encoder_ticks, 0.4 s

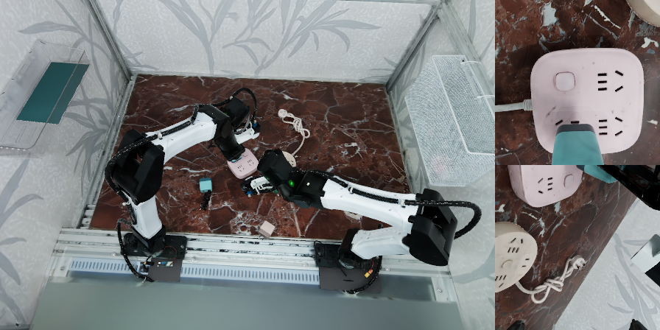R joints 62 74 49 -22 36 -79, 244 -54 169, 77 21 -60, 44 51 74, 63. L joints -35 103 78 -51 4 18, 307 71 93, 14 -18 -97, -81 -59 -1, 26. Camera -173 9 922, 47 2 -88, 5 -100 1
2759,2888,2600,1795,2454,1144,63,1648,3225,2940,1470,2091,2253,26

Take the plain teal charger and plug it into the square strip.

2759,2888,2600,1795,2454,1144,64,1646,3222,2934,1491,2087,2238,0
